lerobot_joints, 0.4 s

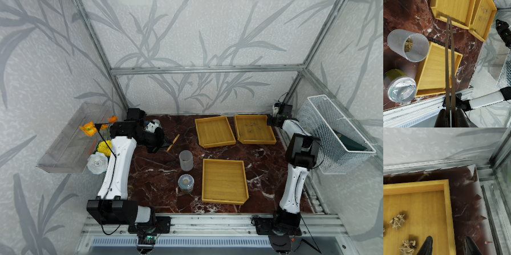R joints -13 136 112 -20 -5 -6, 614 -438 76, 70 -9 -71, -12 -99 1, 34. L joints 1 80 94 -82 41 -32, 272 196 303, 27 -65 -71, 29 -65 70, 8. Camera -125 69 888, 64 4 -76, 2 -100 -3
{"right_j1.pos": -13.3, "right_j2.pos": 136.4, "right_j3.pos": 111.9, "right_j4.pos": -19.9, "right_j5.pos": -4.6, "right_j6.pos": -5.9, "right_grip.pos": 36, "left_j1.pos": 0.9, "left_j2.pos": 80.2, "left_j3.pos": 93.7, "left_j4.pos": -81.8, "left_j5.pos": 40.7, "left_j6.pos": -31.9, "left_grip.pos": 9}

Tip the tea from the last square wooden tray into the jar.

{"right_j1.pos": -13.6, "right_j2.pos": 138.1, "right_j3.pos": 108.5, "right_j4.pos": -14.1, "right_j5.pos": -4.9, "right_j6.pos": -5.9, "right_grip.pos": 37, "left_j1.pos": 0.9, "left_j2.pos": 80.2, "left_j3.pos": 93.7, "left_j4.pos": -81.8, "left_j5.pos": 40.7, "left_j6.pos": -31.9, "left_grip.pos": 0}
